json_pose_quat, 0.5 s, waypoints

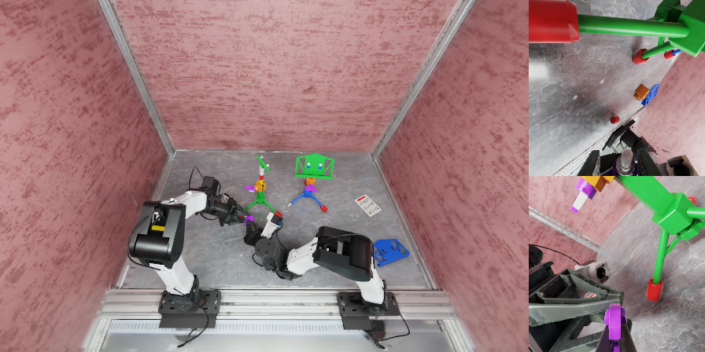R 262 114 101, 88 45 -16, 15 -57 -81, 6. L 289 134 95, 2 -83 -56, 47 -49 74, 30. Camera -120 75 863, 63 -2 -78, 0 -100 3
{"right": {"position": [0.262, 0.114, 0.101], "rotation": [0.428, -0.739, 0.182, -0.487], "gripper": 0.006}, "left": {"position": [0.289, 0.134, 0.095], "rotation": [0.456, 0.857, 0.218, -0.101], "gripper": 0.030}}

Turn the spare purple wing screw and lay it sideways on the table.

{"right": {"position": [0.261, 0.117, 0.097], "rotation": [0.408, -0.753, 0.156, -0.492], "gripper": 0.000}, "left": {"position": [0.269, 0.169, 0.154], "rotation": [0.449, 0.852, 0.236, -0.131], "gripper": 0.031}}
